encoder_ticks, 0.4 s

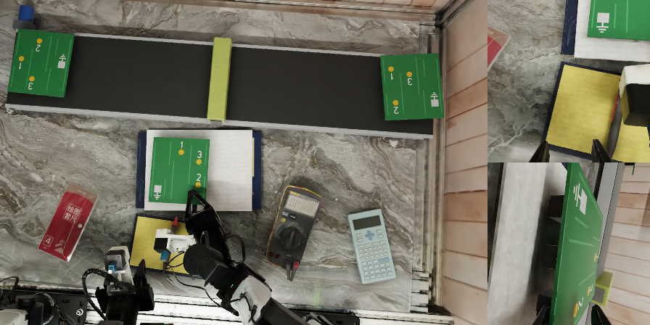R joints 58 103 24 52 28 -77, 268 -23 55, 81 42 -41, 36 19 91, 32. L joints -87 87 51 -59 -40 -97, 118 88 97, 64 9 -76, 14 -99 0, 32. Camera 252 -144 981, 11 2 -99, 7 -100 -1
2711,3217,2319,2640,2370,1168,32,1053,3033,2630,1374,1592,941,32

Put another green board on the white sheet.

2739,3181,2270,2622,2382,1186,32,1053,3033,2630,1374,1593,941,34
